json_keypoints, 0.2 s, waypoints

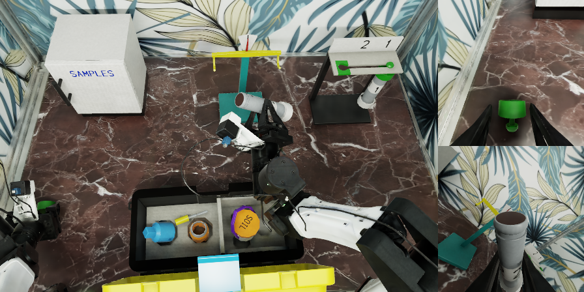R 394 -98 239, 99 1 13, -10 -61 79, 32. L 238 425 33, 73 13 -67, 14 -99 -4, 59. Camera -3 -2 843, 45 0 -89, -1 -100 0
{"right": {"points": [275.0, -99.3, 222.8, 396.5, -82.0, 218.3, 391.5, -113.2, 259.1]}, "left": {"points": [150.5, 410.2, 112.9, 243.8, 386.5, 31.2, 233.1, 464.4, 34.3]}}

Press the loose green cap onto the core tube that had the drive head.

{"right": {"points": [275.1, -99.3, 222.8, 395.7, -86.9, 224.9, 392.3, -108.3, 252.7]}, "left": {"points": [156.7, 412.5, 110.6, 247.5, 386.8, 26.7, 237.7, 464.3, 28.7]}}
